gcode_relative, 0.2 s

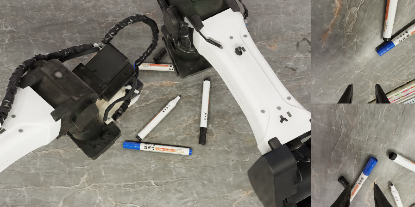R 415 -32 51, 4 3 -100, -89 -46 -5, 35. L 241 113 73, -10 -5 -99, -63 -77 10, 32. Camera 163 -5 751, 22 2 -98, 11 -99 0

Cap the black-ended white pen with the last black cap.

T1 G91 G1 X4.4 Y10.0 Z-2.0 A0.2 B-2.1 C7.7 S35.4
T2 G91 G1 X0.1 Y3.7 Z-2.6 A0.8 B-0.7 C0.3 S32.8
